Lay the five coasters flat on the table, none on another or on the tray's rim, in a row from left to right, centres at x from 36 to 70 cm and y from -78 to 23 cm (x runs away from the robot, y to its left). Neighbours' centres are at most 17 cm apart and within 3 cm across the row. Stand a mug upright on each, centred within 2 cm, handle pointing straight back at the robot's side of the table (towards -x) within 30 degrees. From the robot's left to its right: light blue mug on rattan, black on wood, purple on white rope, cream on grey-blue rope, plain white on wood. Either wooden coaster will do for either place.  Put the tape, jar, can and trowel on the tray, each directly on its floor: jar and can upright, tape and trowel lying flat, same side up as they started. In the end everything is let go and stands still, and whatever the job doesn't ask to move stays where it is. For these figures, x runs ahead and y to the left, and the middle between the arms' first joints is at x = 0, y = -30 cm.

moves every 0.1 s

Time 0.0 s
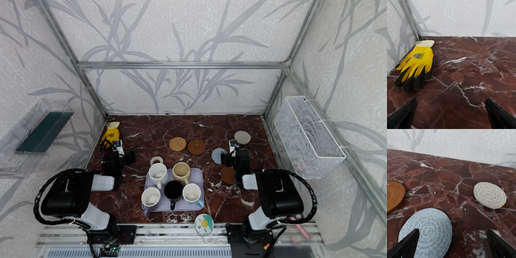C550 R553709379495546589599492509094 L402702377487536592599504512093

L504510501493499501500
L508520501486498502500
L519522509482500503500
L529522515480503503500
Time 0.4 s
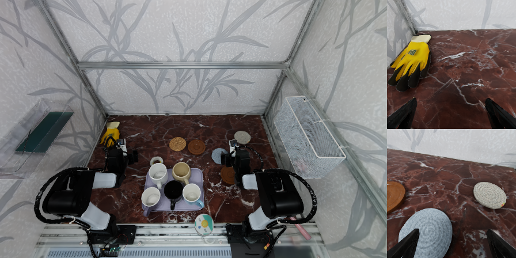C550 R553709379495546589599492509094 L406705379487544589599507511093

L525519512482503503500
L525518511483503502500
L526518511482503502500
L533517516482505502500
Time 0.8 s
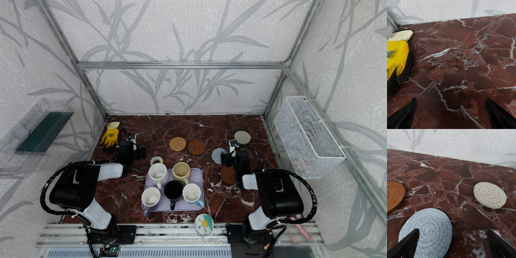C550 R553709379495546589599492509094 L416708386491556583599510503093

L525513510486504501500
L524513508486504501495
L526515507485504500495
L536513513484506499500
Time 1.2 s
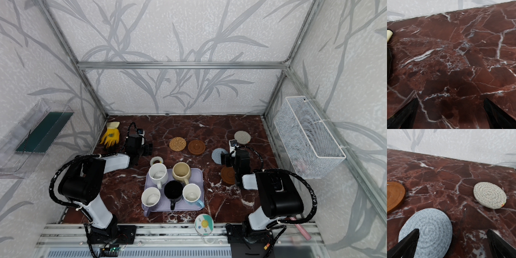C550 R553709379495546589599492509094 L425709392496564576599511496089

L531510510487506499500
L531510508487506498500
L532512507487506497500
L539512512486508496500
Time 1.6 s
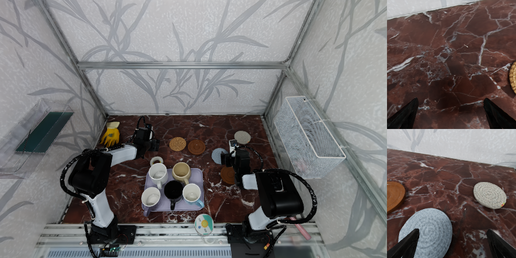C550 R553709379495546589599492509094 L435710398501571571599509489089

L534510508489507496500
L534509507489506497500
L534510507490505497500
L540509511490506497500
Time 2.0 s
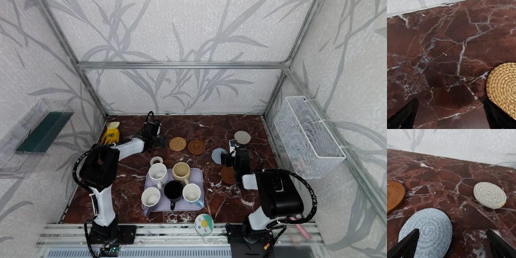C550 R553709379495546589599492509094 L445710402507574566598506483089

L533509507491505497500
L533508507493504498500
L533509509494503499500
L537508514495502499500
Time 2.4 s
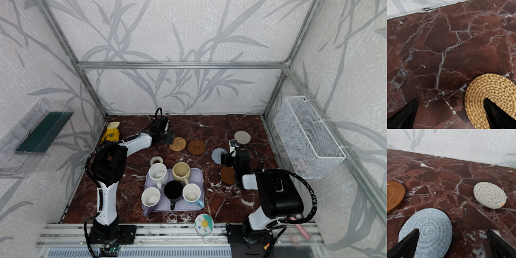C550 R553709379495546589599492509094 L458710409514576563597502477089

L531508510495502499500
L526508507496501500500
L521509504496500500500
L520510505496500500500
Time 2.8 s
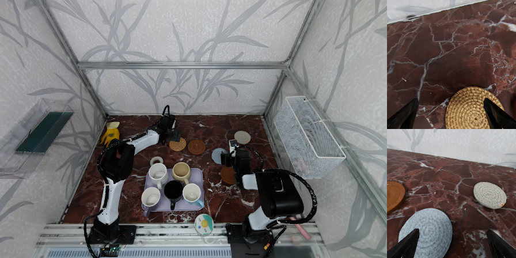C550 R553709379495546589599492509094 L467710413517576562597500474089

L518510503497500500500
L514509502497500500500
L511509501
L509507502
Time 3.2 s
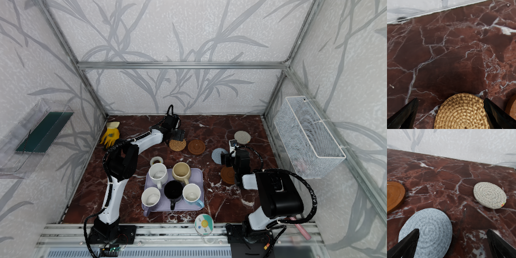C550 R553709379495546589599492509094 L471711414518577562596499473089

L509507501
L509508500
L509508500498500501500
L507508500
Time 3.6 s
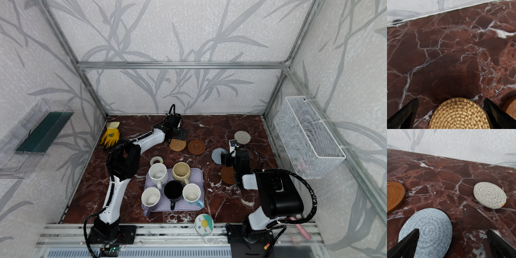C550 R553709379495546589599492509094 L474711415519576562596498473089

L504508499
L502507499
L501507498
L502507498
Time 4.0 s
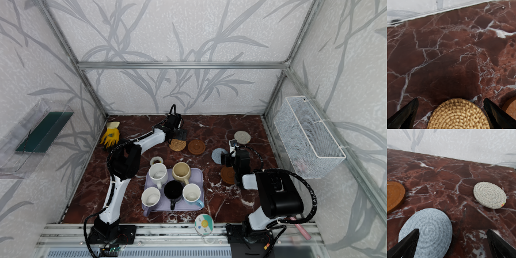C550 R553709379495546589599492509094 L475712415519576562596498473089

L501507498
L501506498
L500504498
hold
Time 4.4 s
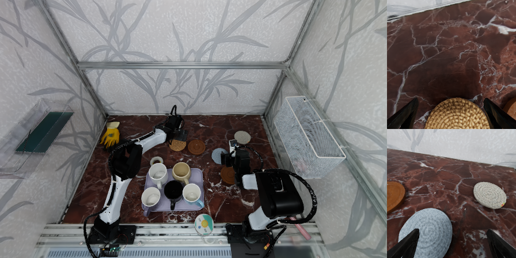C550 R553709379495546589599492509094 L475713415518578560596499473089

hold
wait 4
L505499499500504498500
L509498498499507497500
L510498498499508497500
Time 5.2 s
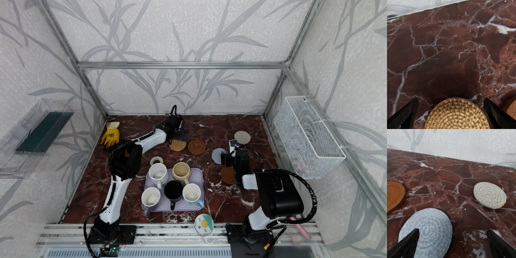C550 R553709379495546589599492509094 L476713415519578560596498472089

L511497498500511498500
L511496497501513498500
L510496497501513499500
L509496496501516500500
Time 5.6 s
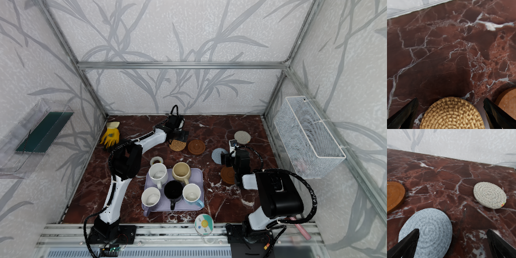C550 R553709379495546589599492509094 L479713414525578557593497463089

L507495494501519501500
L505495495501515501500
L504495495501511500500
L501495497501507500500
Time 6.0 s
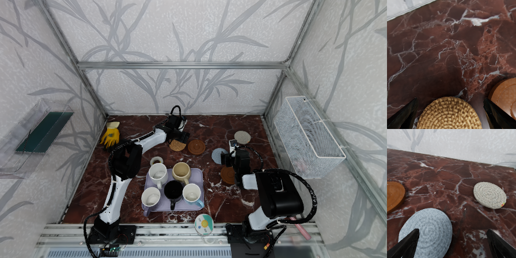C550 R553709379495546589599492509094 L481713413531578554588499452089

L499495498501504499500
L499495498501503499500
L498495498
L498494499
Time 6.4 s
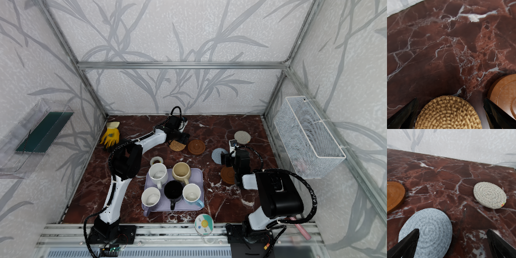C550 R553709379495546589599492509094 L481715411531579552586499450089

L498491501
L499488504503500498500
L500487504503500498500
L501488503
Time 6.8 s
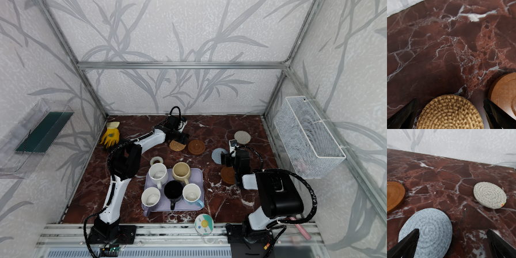C550 R553709379495546589599492509094 L481714412533578553586498449089

L501492502
L500498500
L500502499
L500503499
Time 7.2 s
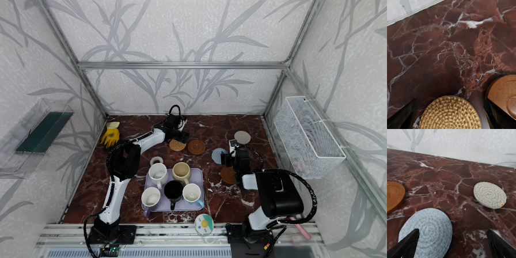C550 R553709379495546589599492509094 L481711412534577554586498449089

L500503499
L500503499
L499503499
L500503499
L499503499
L500503499
L500503499
L501505503
L503507507501500500500
L504512511
L505518515
L504524513
L501530508
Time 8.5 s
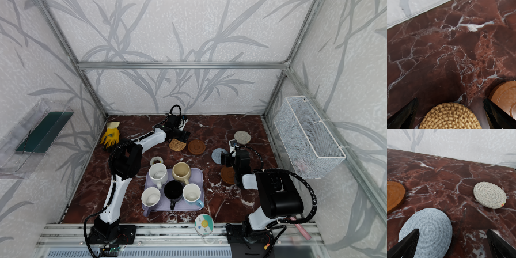C550 R553709379495546589599492509094 L482713414534576555586498449089

L499528503498500501500
L497526500
L497526498
L496527496
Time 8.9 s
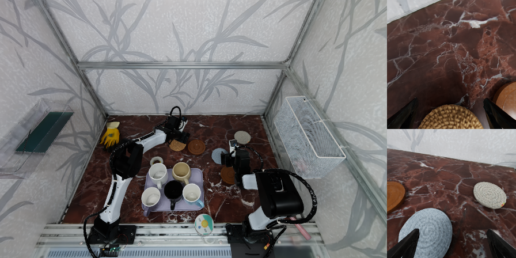C550 R553709379495546589599492509094 L482716414534576555586498449089

L496525496498500502500
L496523498
L495520497500499502500
L494517497
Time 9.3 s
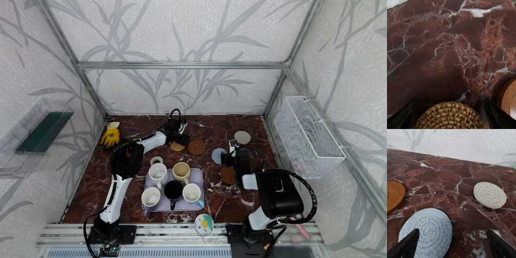C550 R553709379495546589599492509094 L481720413533577554586498449089

L492514493
L492508490
L488508484500500501500
L485508480498501501500
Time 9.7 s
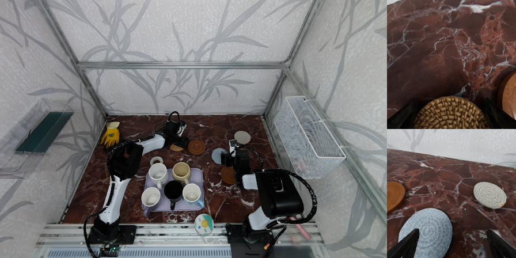C550 R553709379495546589599492509094 L479721410535575556586498449089

L479508479
L474508479
L469508478
L467509478
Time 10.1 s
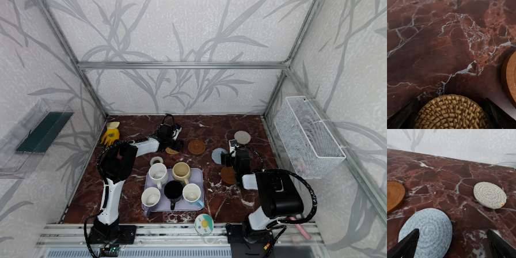C550 R553709379495546589599492509094 L472721404535575556586498449089

L466509478
L466509478
L466509477498502502500
L466509477498502502500
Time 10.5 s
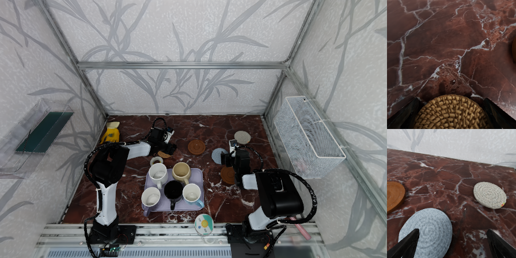C550 R553709379495546589599492509094 L461721398535575556586498449089

L467509477498502502500
L467510477497502502500
L469511476497501503500
L470513474495501503500
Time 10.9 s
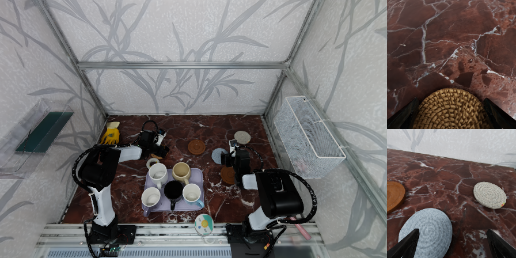C550 R553709379495546589599492509094 L451719394534573559587499450089

L473516474494501504500
L475517477493500505500
L481517482493500504500
L488517485493500504500
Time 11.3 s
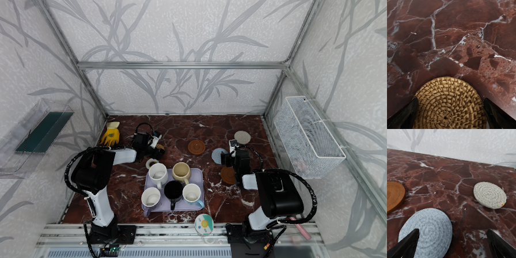C550 R553709379495546589599492509094 L445719391534574559586501450089

L493517481489501503500
L496517475484502502500
L497504479485501501500
L498491485488501500500
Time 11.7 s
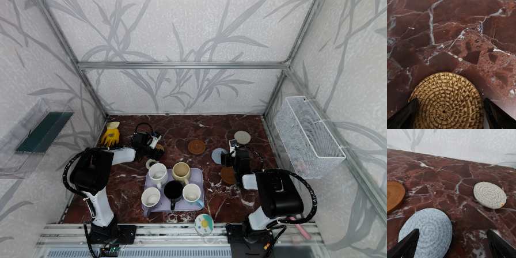C550 R553709379495546589599492509094 L444719388533577554586500448089

L498482494493500500500
L499473504500499499500
L500477508
L500484506
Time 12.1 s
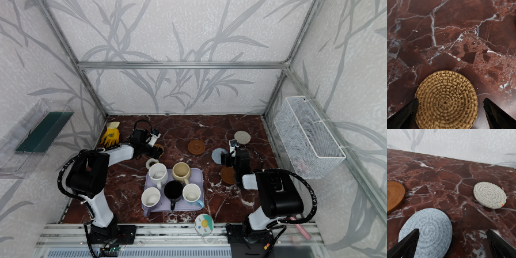C550 R553709379495546589599492509094 L444714388533578553586499448089

L500492504
L500495503
L500495504
L500494504
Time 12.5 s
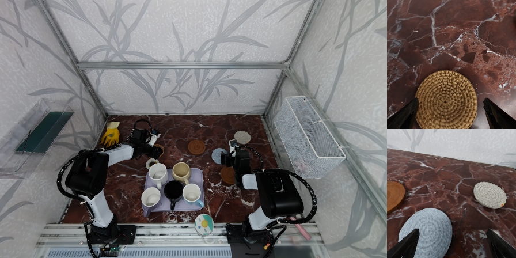C550 R553709379495546589599492509094 L444714388533578553586499448089

L500494504
L500496502
hold
hold
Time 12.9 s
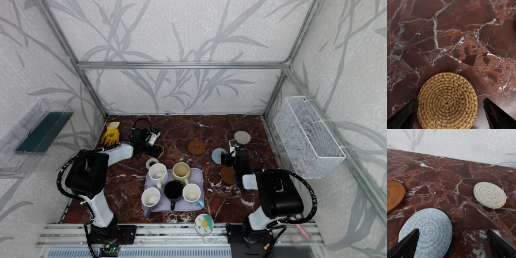C550 R553709379495546589599492509094 L443713389533578553586498449089

hold
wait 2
L506502500498501502500
L511505499495501505500
L525505503494503506500
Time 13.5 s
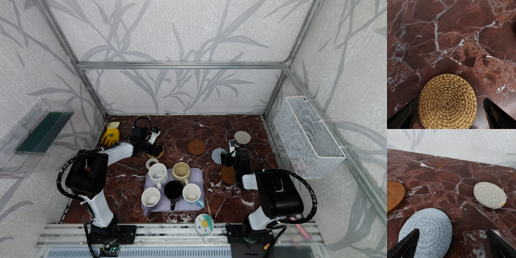C550 R553709379495546589599492509094 L445710390532578553586499449089

L536510505493505506500
L534518501491505506500
L532524499490504506500
L530524501490503506500
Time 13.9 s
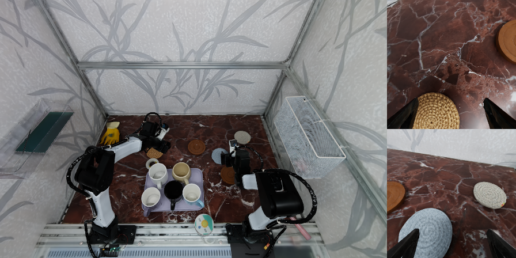C550 R553709379495546589599492509094 L457708393534580549583499444089

L536520505492504506500
L529519502493503505500
L529520502494503504500
L529521503494502504500
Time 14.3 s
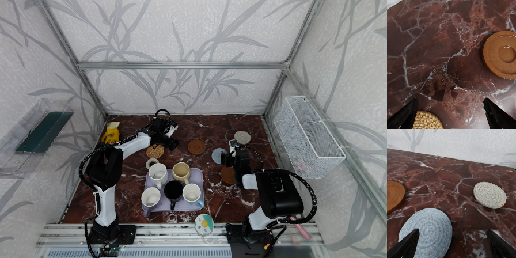C550 R553709379495546589599492509094 L468707397536581546580499440089

L536521508495502504500
L531521504495502504500
L533521502496502504500
L533523503496501504500
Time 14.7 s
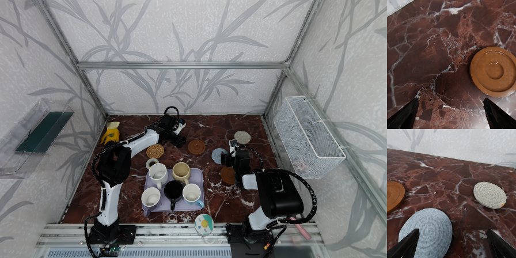C550 R553709379495546589599492509094 L479705401538581546578499438089

L538523507496501504500
L532525503496501504500
L533526500496502503500
L533527499496502503500
